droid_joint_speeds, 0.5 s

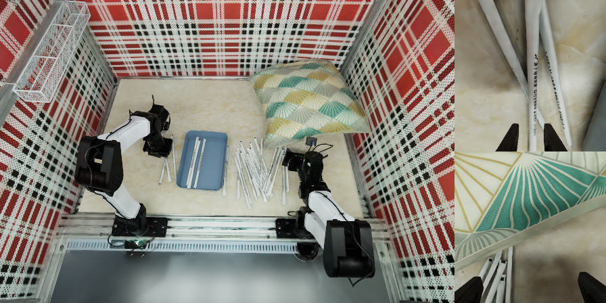R joints 1 52 5 19 3 7, 285 -310 74, 88 -4 -48, -10 -99 -9, 87. L joints -12 96 62 -56 0 -6, 280 246 50, 0 0 -100, -11 -99 0, 23. Camera -186 -32 944, 48 1 -88, 1 -100 -1

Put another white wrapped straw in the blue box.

[0.00, 0.00, 0.00, 0.00, 0.00, 0.00, 0.00, 0.00, 0.04, -0.06, 0.10, -0.01, 0.00, 0.73]
